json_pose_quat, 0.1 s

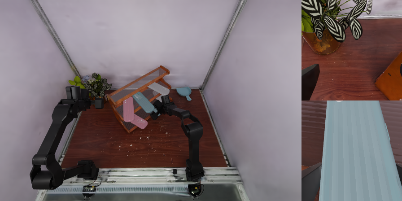R 462 -87 40, 44 53 -72, 76 -65 -1, 71. L 355 306 297, 76 0 -65, -1 -100 -1, 86. Camera -118 -68 878, 63 2 -77, 1 -100 -1
{"right": {"position": [0.462, -0.087, 0.040], "rotation": [0.160, -0.842, -0.389, -0.338], "gripper": 0.071}, "left": {"position": [0.355, 0.306, 0.297], "rotation": [0.004, -0.907, 0.005, -0.420], "gripper": 0.086}}

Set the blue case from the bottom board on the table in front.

{"right": {"position": [0.453, -0.094, 0.051], "rotation": [0.162, -0.843, -0.387, -0.336], "gripper": 0.030}, "left": {"position": [0.355, 0.305, 0.298], "rotation": [0.003, -0.907, 0.005, -0.421]}}
